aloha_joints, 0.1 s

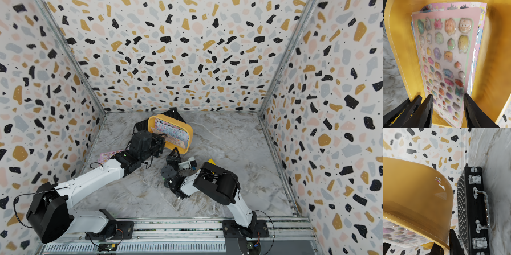R joints 63 120 54 63 68 93, 341 19 133, 100 -9 -3, -3 -1 -100, 6. L joints -35 78 52 0 -6 -93, 357 73 216, 79 -41 -45, 39 -21 89, 42. Camera -123 -52 880, 64 -1 -77, -1 -100 1
[-0.617, 1.359, 0.900, 0.002, -0.108, -1.627, 0.45, 1.091, 2.103, 0.937, 1.093, 1.179, 1.622, 0.06]

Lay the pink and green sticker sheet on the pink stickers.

[-0.615, 1.370, 0.933, -0.042, -0.113, -1.631, 0.60, 1.088, 2.102, 0.935, 1.091, 1.177, 1.620, 0.00]
